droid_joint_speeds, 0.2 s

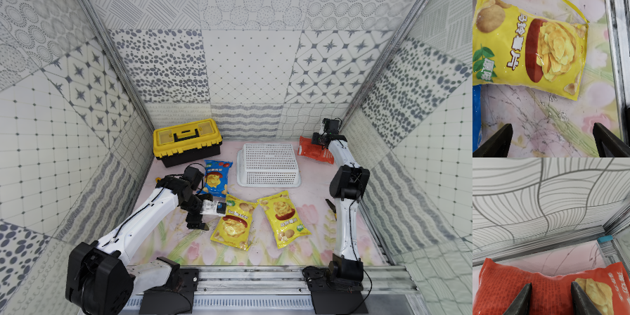R joints -11 155 145 -32 2 2, 680 -433 81, 71 -17 -68, -23 -97 0, 40. L joints -20 75 57 -67 22 78, 196 169 131, -6 -39 -92, -99 15 1, 86. Camera -41 61 799, 63 0 -78, 0 -100 0

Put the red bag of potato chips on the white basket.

[0.00, 0.01, 0.02, -0.02, 0.00, 0.00, 0.58, 0.00, 0.00, 0.00, 0.00, 0.00, 0.00, 0.08]
